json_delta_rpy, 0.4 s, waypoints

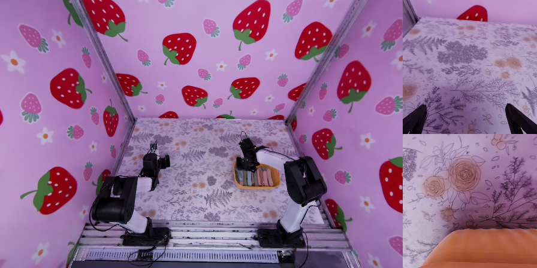R 352 -175 29, 26 7 -96, -4 -100 -8, 27. L 390 305 80, 87 7 -48, 8 -100 1, 92. Camera -104 52 895, 63 1 -78, 1 -100 0

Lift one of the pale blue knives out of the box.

{"right": {"position": {"x": -4.7, "y": -2.2, "z": -4.2}, "rotation": {"roll": 0.0, "pitch": 1.4, "yaw": -0.3}, "grip": 0.26}, "left": {"position": {"x": 0.1, "y": 0.0, "z": 0.1}}}
